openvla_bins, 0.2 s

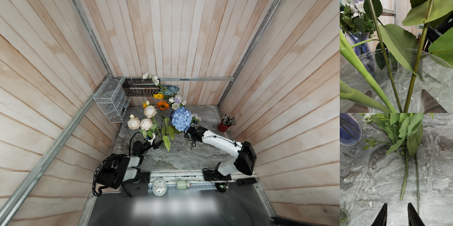R 166 179 828, 6 14 99, 95 31 -10, 27. L -77 195 790, 81 -45 38, 59 62 -51, 67. Camera 897, 1 -64 -77

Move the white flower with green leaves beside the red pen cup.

126 131 146 111 144 136 75 128 128 128 128 128 128 72
